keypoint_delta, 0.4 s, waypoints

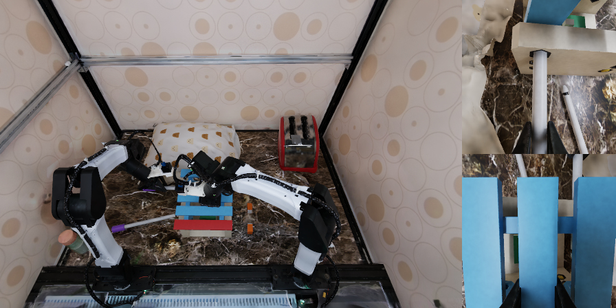R -90 687 375, -34 92 19, 1 -20 98, 32. L -270 754 457, 58 81 -10, -1 -11 -99, 15. Camera 866, 0 76 64, 100 0 0

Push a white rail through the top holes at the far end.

R500500500500498510500502490 L515498498498504507497502498
